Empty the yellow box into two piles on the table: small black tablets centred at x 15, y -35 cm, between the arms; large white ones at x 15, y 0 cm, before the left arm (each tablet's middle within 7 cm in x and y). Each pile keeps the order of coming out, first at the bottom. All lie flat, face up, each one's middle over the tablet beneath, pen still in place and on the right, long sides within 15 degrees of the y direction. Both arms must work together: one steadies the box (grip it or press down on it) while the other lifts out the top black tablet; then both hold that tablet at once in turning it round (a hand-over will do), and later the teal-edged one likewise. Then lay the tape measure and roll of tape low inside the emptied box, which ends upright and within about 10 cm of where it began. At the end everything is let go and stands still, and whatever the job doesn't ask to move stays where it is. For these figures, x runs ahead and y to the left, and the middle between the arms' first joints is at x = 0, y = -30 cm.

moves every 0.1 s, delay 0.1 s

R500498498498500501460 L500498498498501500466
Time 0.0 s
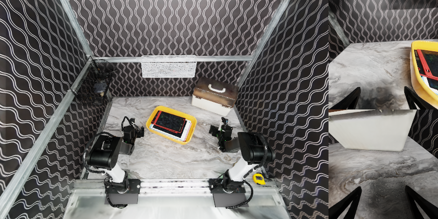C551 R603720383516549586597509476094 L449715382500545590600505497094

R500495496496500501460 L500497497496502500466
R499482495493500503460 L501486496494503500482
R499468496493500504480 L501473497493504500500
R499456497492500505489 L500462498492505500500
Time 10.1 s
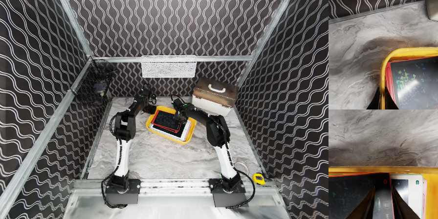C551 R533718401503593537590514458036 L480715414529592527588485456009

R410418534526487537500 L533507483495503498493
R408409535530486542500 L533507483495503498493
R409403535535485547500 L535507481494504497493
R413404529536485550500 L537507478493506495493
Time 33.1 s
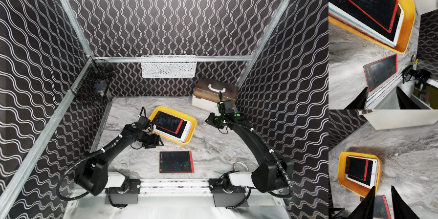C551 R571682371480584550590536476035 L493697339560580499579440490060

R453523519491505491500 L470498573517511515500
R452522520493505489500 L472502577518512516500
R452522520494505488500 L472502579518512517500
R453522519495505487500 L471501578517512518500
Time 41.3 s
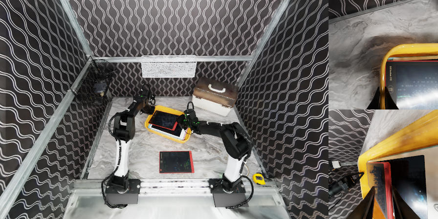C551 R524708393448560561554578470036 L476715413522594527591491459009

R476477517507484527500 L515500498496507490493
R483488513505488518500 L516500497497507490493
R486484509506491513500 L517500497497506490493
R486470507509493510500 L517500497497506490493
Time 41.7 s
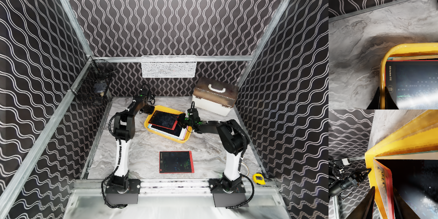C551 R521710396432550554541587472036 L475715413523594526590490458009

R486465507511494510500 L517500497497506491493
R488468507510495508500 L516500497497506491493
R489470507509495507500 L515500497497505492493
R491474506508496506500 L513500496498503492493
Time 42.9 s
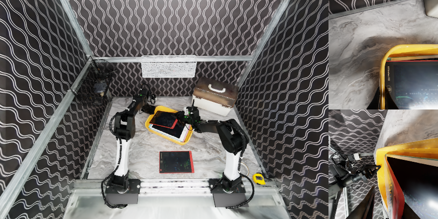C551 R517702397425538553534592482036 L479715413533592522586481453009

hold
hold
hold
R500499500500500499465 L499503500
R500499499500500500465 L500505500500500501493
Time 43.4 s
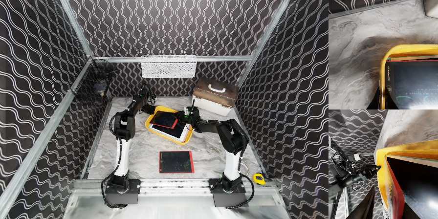C551 R517702398425538554534592482026 L479715413533592522586481453009

R502495497500500501485 L500504500
R502488496502499504500 L500504500
R512479490503498506500 L500504500
R521473483503497508500 L500504500
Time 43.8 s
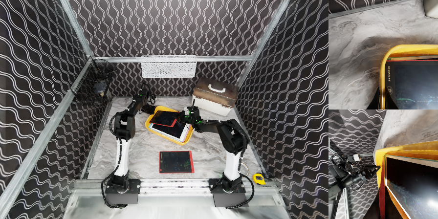C551 R518701397425539554534592480005 L479715413533592522586480453009

R533466474503496510496 L500504500
R539462469504495511496 L500504500
R534463458503491509496 L500504500
R527467449503487507496 L500504500
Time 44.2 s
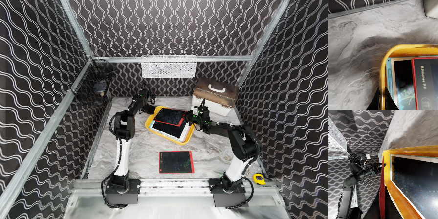C551 R531690392423531555526595483005 L479715413533592522586480453009

R514482432500480504496 L499504500
R507499418497474501496 L499504500
R503515408494471498496 L499504500
R503522403492470497496 L499504500
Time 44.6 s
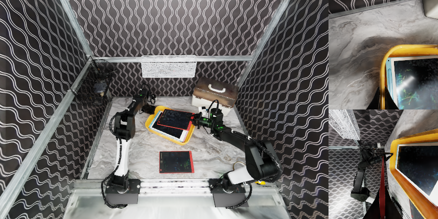C551 R538679375414524546523597492005 L479715413533592522586480453009

R504521402492470497496 L498504500
R505520402493471498496 L498504499
R505518410494473499496 L498504499
R505518417495475499496 L498503499
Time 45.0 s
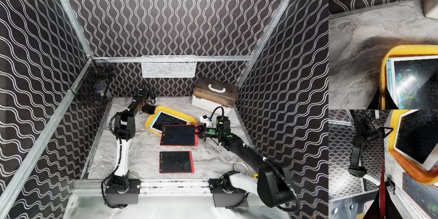C551 R540678349407526524527596499005 L480715413534591522586480453009

R504524438497481499496 L498503499
R504531454499486499496 L498503499
R504546472498492499496 L498503499
R503555485499496499496 L497503499
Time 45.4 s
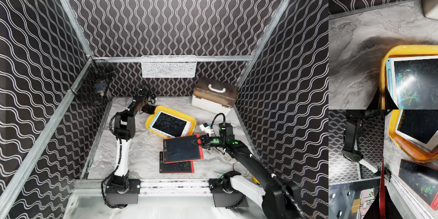C551 R542682333405528511529595507005 L480715413534591522586480453009

R502556491499497500496 L498503499
R501553495499498500496 L497503499
R501543496 L497503499
R500536496501498501496 L498503499
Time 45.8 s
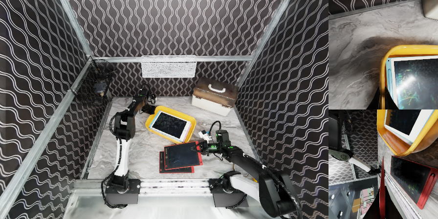C551 R543698331405531509531595504005 L480715413534591522586480453009

R500531495500498501496 L498503499
R500529493 L498503499
R501525490497498501496 L498503499
R501523488495498500496 L498503499
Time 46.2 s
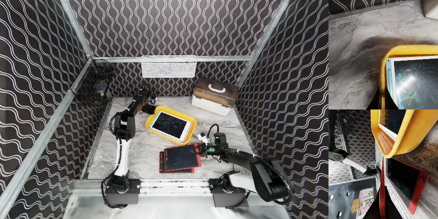C551 R543707331405531509531595504005 L480715413534591522586480453009

R501516489495498500496 L498503499
R501513488495498501496 L498503499
R501511488495498501496 L498503499
R501511487495498501496 L498503499
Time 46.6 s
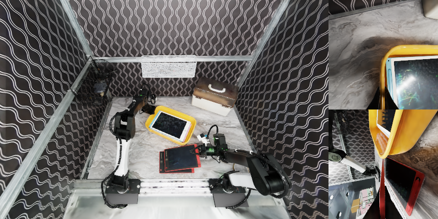C551 R543709331405531510531595504005 L480715413534591523586480453009

R501511487494498500496 L499502499
R501511486494498500496 L499502499
R500509488494498500496 L499502499
R500506490496498501496 L499502499
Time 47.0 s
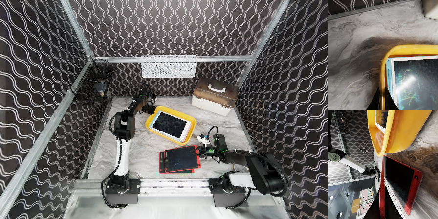C551 R543711330406531509532595502005 L480715413534591523586480453009

R499502494497498501496 L499502499
R499500495 L499502499
R499498497 L499502499
R499498498 L499502499
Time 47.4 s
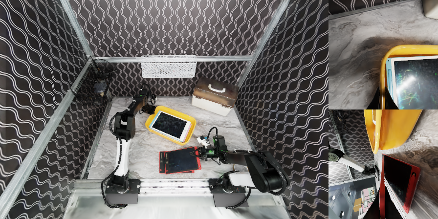C551 R543712328405532507532595500005 L480715413534591523586480453009

L499502499
L499502499
L499502499
L499502499
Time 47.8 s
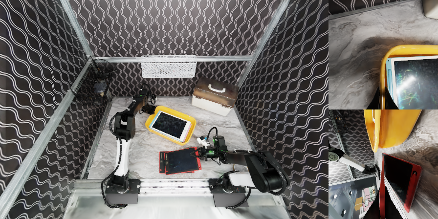C551 R543712328405531506531595499005 L480715413534591523586480453009

L499502499
R500499502 L499502499
R500500501501500500540 L498502499
R500501500500500499540 L499502499
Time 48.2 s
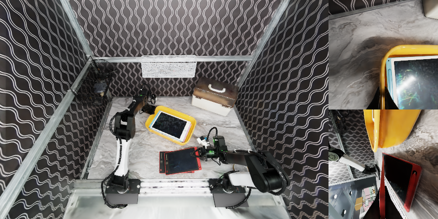C551 R543712328405531506531595499011 L480715413533591523586480453009

R501503500499501497540 L499502499
R503505501499501495528 L498502499
R506506503498502489521 L498502499
R508507506498502483508 L498502499
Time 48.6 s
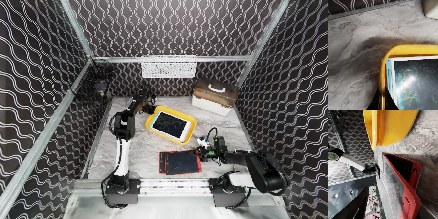C551 R543712327405532504532595498066 L480715413533592523586480453009

R513510507497503475500 L499502499
R518517505495504468500 L498502499
R525522498492504463500 L498502499
R531525493491503461500 L498502499
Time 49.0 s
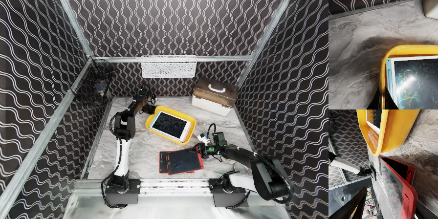C551 R545710330412547506547588498070 L480715413533592523586480453009

R535514490491502463500 L498502499
R537503487491501465500 L499502499
R532481496493502470500 L498502499
R527467505494502474500 L498502499
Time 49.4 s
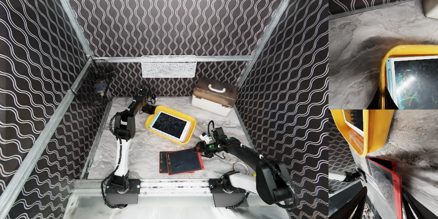C551 R552710331429570504570571492070 L480715413533592523586480453009

R518467527496507472500 L498502499
R512474542497512468500 L498502499
R500492556498518463500 L498502499
R494501566502523459500 L498502499
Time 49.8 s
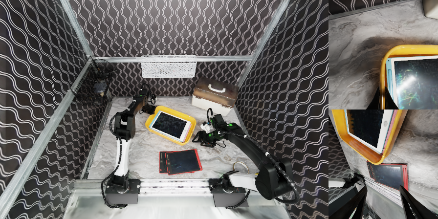C551 R552695342445583508583556492070 L480715413533592523586481453009

R487505571509526459500 L498502499
R485503575515527460500 L498502499
R485503574520527465500 L498502499
R485502573522527470500 L498502499
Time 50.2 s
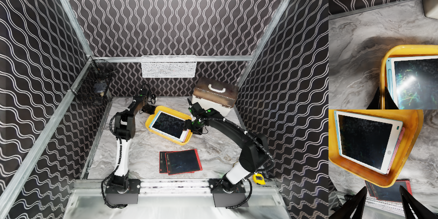C551 R539695363475595519594529483070 L480715413533592523586481453009

R494514560517525476500 L498502499
R501523550512523481500 L498502499
R514534536505521485500 L498502499
R519540528501519489500 L498502499
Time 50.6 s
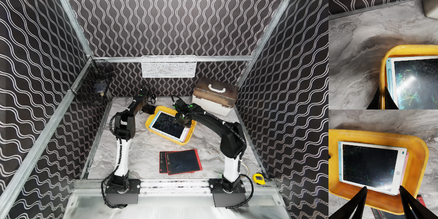C551 R530700380495594533594515469070 L480715413533592523586481453009

R524538519501515491500 L498502499
R525534516502512492500 L498502499
R527526510503509492500 L498502499
R527524504502507490500 L498503499
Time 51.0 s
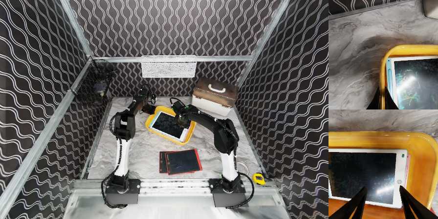C551 R532710383501595530591511460070 L480715413533592523586481453009

R523519502502506490500 L498502499
R519512504503505491500 L498502499
R517507507504505492500 L498502499
R517506507503505492500 L498503499
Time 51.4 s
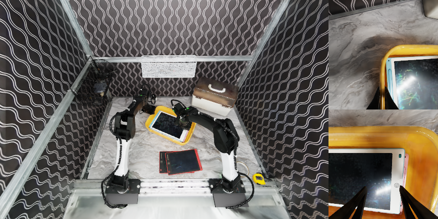C551 R534714382503596529591510459070 L480715413533592523586481453009

R518506506503505492500 L498502499
R518506505503505491500 L498502499
R516507504503505492500 L498502499
R513506503502504493500 L498502499
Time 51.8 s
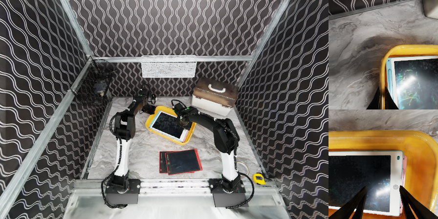C551 R536714383505595530590509457070 L480715413533592523586481453009

R509505503501502495500 L498502499
R505503502501501497500 L498502499
R503501501 L498502499
L498502499
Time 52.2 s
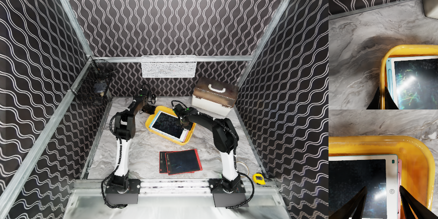C551 R539715384511594531589505455070 L480715413533592523586481453009

L498502499
R498499500 L498502499
R498499500 L498502499
R499499500 L498502499
R499499500 L498502499
R498499500 L498502499
R499499500 L498502499
L498502499
L498503499
L498502499
L498502499
L498502499
L498502499
R502500500 L498502499
R505500501501498501500 L498502499
R504506500 L498502499
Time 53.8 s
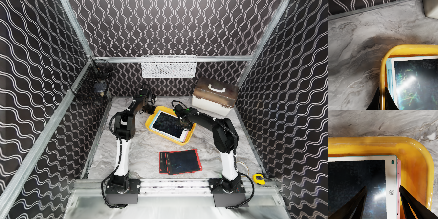C551 R539716384511594531589504455070 L480715413533592523586481453009

R503510499500499500500 L498502499
R499511497499499501500 L498503499
R497514495497499502500 L498502499
R498518491495499501500 L498502499
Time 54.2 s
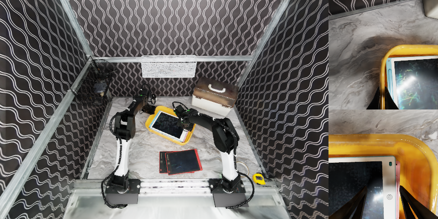C551 R541719384511594531589504455070 L480715413533592523586481453009

R499520489493499501500 L498502499
R499517491495499500500 L498502499
R500516491495499500500 L498502499
R500516491495499500500 L498502499
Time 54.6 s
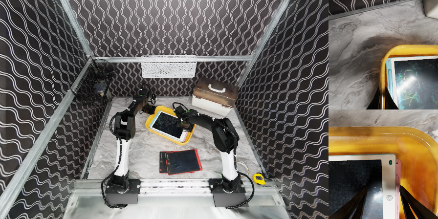C551 R540720383510595530589504455070 L480715413533592523586481453009

R500516491495499500500 L498502499
R500516491495499500500 L498502499
R500515491494499499500 L498502499
R501515490494499499500 L498502499
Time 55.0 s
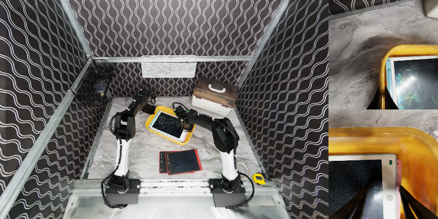C551 R540720383510595530589505455070 L480715413533592523586481453009

R501515490494499499500 L498502499
R488510500498499502500 L498502499
R475505509501499505500 L498503499
R463504514502498509500 L501503497
R455504517503497513500 L504504496
R461510506502497516500 L506504495
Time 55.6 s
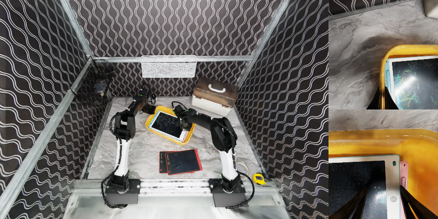C551 R538720385508595530589507455070 L480715413533592523586481453009

R462516500502496520500 L509505493
R462515501503496520500 L509505492
R462514501502495519500 L510505492
R450506509504494522500 L516506489497501499493
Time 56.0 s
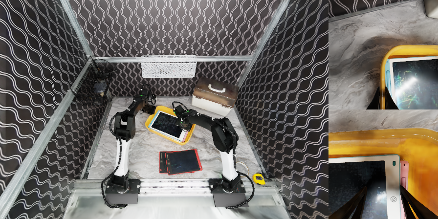C551 R538720385506594533589510455071 L480715414531592525587483453009

R437497516508492526500 L522508486497501499493
R431490520510491529500 L526509484497502498493
R425483524513490531500 L531510481496502497493
R427472528515490530500 L531509481495503496493
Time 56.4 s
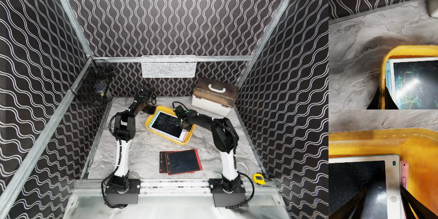C551 R538720385506594534589511455071 L479715414528592528588487454009

R428461532518491529500 L530509481494503495493
R425443538522491531500 L530509481493503494493
R422424545527491533500 L531509481492503493493
R418411547532490539500 L531509481492503493493
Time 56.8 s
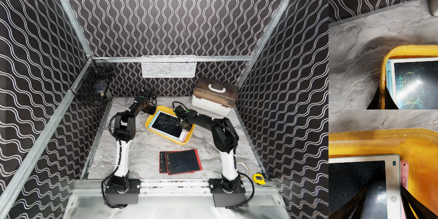C551 R537720385505594533589511455071 L479715414525592530589490455009

R417398550537490544500 L531509480492504493493
R421392546541490548500 L532509478491506492493
R423385543544489553500 L533509478491506492493
R427386539543489554500 L533509478491506492493
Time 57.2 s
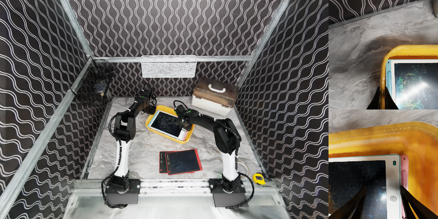C551 R536717386499592538588519456072 L479715415524592531590491457009

R431391535542489554500 L532509478491507492493
R435398531540490552500 L530509478491507492493
R440402527538490550500 L529508479491507491493
R444404523537490549500 L528508480491507491493
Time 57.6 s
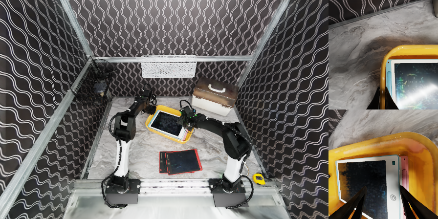C551 R537712386485585550582539458072 L479715415524592531590492457009

R448407520534490546500 L526507481491507491493
R452414514530489544500 L523507482491507491493
R457421509526488543500 L519506484491507491493
R458426505519483543500 L515505486491506491493
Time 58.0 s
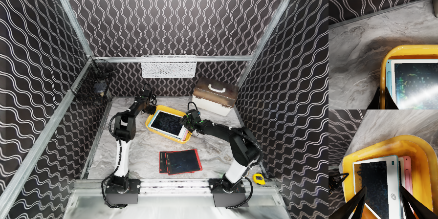C551 R538708385472574561572559462072 L479715415524592531590492457009

R460431500513478543500 L511504488491507491493
R459434502509471544500 L507503490491506491493
R458437502508466544500 L503502492491506491493
R464449511508468539500 L503502492492505491493
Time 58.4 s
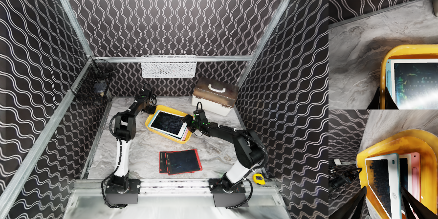C551 R536704385446563557554577466071 L479715415524592529589491456009

R474469518506473532500 L503502492493505492493
R480476516506481522500 L503502492494504492493
R485470512509487515500 L503502492494504493493
R485460508512491511500 L503502492494504493493
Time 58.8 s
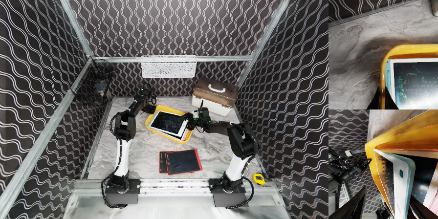C551 R532705388423548541538587470071 L479715415526593528588489455009

R487459510513494508500 L503502492494504493493
R488464509512495507500 L503502492494504493493
R490467509511496506500 L503502492495503493493
R492471509510498505500 L504502493496502494493
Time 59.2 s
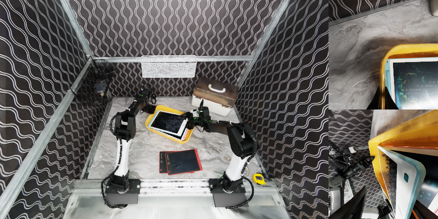C551 R530701388418543539535590474071 L479715415528592526588487453009

R495479506508499503500 L505502493496502495493
R498487503505500501500 L504502493496502496493
R500493501 L503502494497501498493
R501495501 L502502494
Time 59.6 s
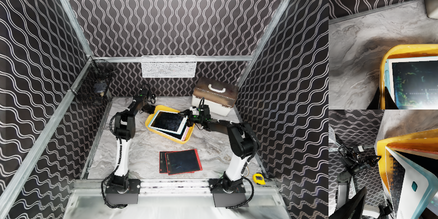C551 R529696390416537540532593481071 L479715415532592525586483453009

R501496500 L502502495
R501497500 L502502495
L501502495
L501502496
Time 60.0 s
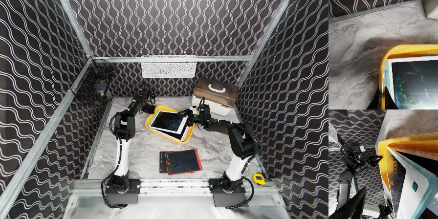C551 R529695390416536541532593482071 L479715414533591524586482452009

R501502501 L500502497
R501502501 L500502497
R501502500499501500460 L500501498
R501502500499501500460 L500501499
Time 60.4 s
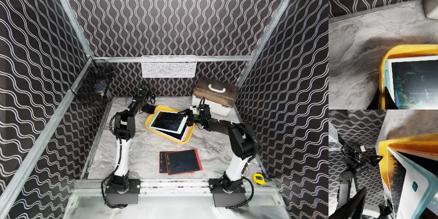C551 R529695390416536541532593482062 L479715414533591524586482452009

R501502500499500500460
R501502500499500500468
R500501500499500500477
R499499500501499500494
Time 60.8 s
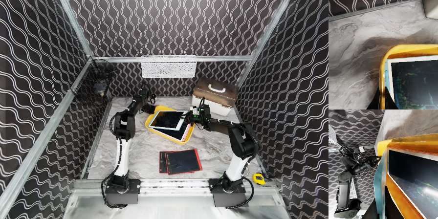C551 R529696390417539540533592479006 L479715414533591523586481452009

R499490499505498502500
R502487497505497503500
R512479490505496505500
R521472482506495507496
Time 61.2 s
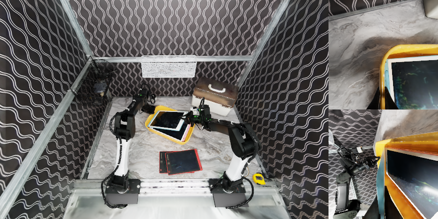C551 R530697390417539540533592478005 L479715414533592523586481453009

R534462475506496510496
R543460473505497511496 L499501503
R541458479504503510496 L499501504
R537457486504509510496 L498501504
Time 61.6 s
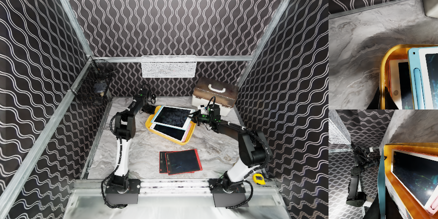C551 R542684386416530546526595485005 L480715413533592522586481452009

R530465491504520510496 L498501504
R528474496504530511496 L498501504
R521490497503536509496 L498501504
R517499500502539508496 L499501504
